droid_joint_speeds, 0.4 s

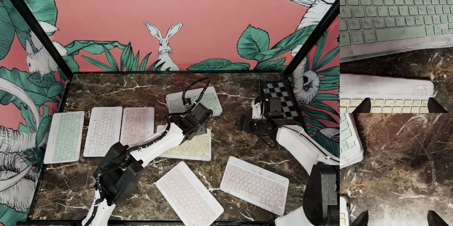R joints 1 100 62 -26 -10 15, 405 -270 74, 44 17 -88, -16 -95 -27, 66. L joints -43 128 100 -33 -11 -48, 405 -55 67, 46 -20 -86, 5 -97 25, 66. Camera 38 31 865, 48 2 -88, 0 -100 -2

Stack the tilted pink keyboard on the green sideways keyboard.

[-0.16, -0.34, -0.39, -0.01, -0.03, -0.03, 0.28, -0.19, -0.02, -0.06, 0.04, -0.02, -0.04, 0.28]
